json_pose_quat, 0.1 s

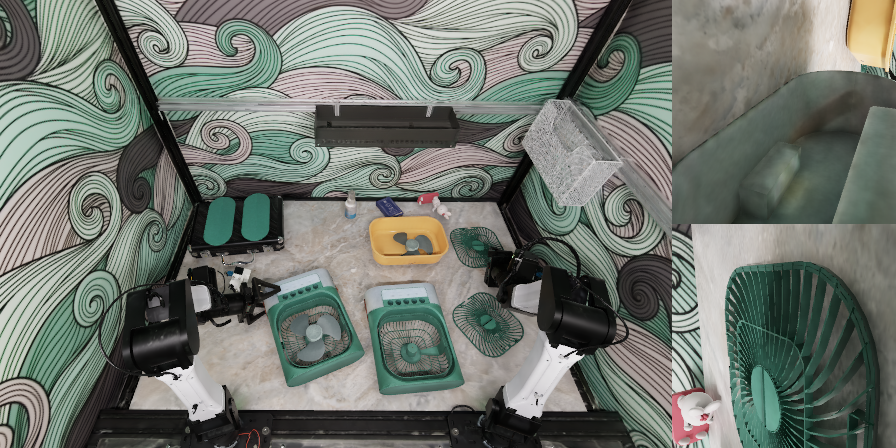R 461 -430 36, 86 -12 -49, -50 -4 -87, 61. L 309 237 53, 35 -85 -40, 15 -36 92, 85. Camera -120 62 884, 65 0 -76, 0 -100 1
{"right": {"position": [0.461, -0.430, 0.036], "rotation": [0.313, -0.601, 0.619, -0.397], "gripper": 0.061}, "left": {"position": [0.309, 0.237, 0.053], "rotation": [0.540, 0.819, 0.164, 0.105], "gripper": 0.085}}

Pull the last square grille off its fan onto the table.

{"right": {"position": [0.437, -0.407, 0.070], "rotation": [0.300, -0.648, 0.578, -0.394], "gripper": 0.062}, "left": {"rotation": [0.540, 0.819, 0.163, 0.105], "gripper": 0.080}}
